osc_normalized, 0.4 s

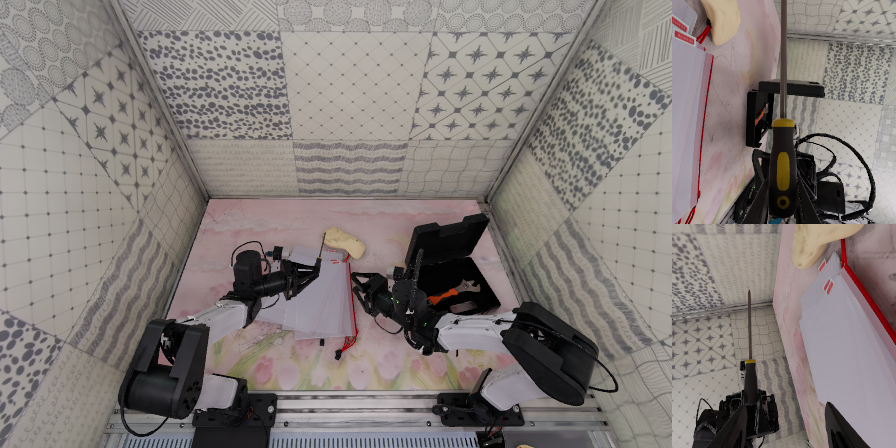R 283 -1 140, 67 68 -28, -25 -15 -96, 54. L 300 116 167, 38 -90 -19, 15 -14 98, 18. Camera -117 60 881, 64 -1 -77, 0 -100 0

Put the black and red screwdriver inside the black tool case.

[0.016, 0.072, -0.002, 0.056, -0.048, 0.036, -0.17, 0.030, -0.064, 0.017, -0.084, -0.007, -0.037, 1.00]
